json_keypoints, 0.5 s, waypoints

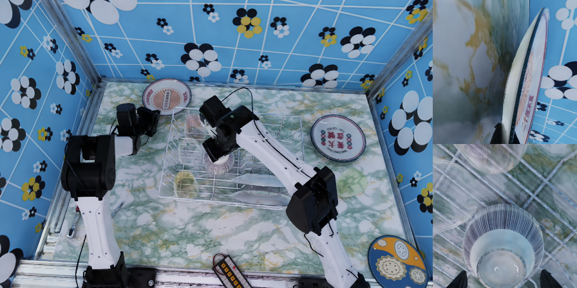R 391 38 108, 18 14 -97, 60 -80 0, 63. L 578 286 29, 84 -31 -45, 43 -14 89, 5. Camera 10 39 865, 47 1 -88, 5 -100 1
{"right": {"points": [369.6, 21.9, 224.5, 366.2, 71.6, 107.7, 415.9, 5.3, 107.4]}, "left": {"points": [477.8, 323.2, 83.5, 583.5, 284.5, 40.1, 572.7, 288.2, 17.7]}}

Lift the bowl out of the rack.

{"right": {"points": [365.0, 22.6, 219.4, 365.4, 75.6, 103.9, 415.7, 8.2, 103.7]}, "left": {"points": [478.5, 323.9, 68.8, 584.3, 286.3, 25.4, 575.9, 288.9, 7.4]}}
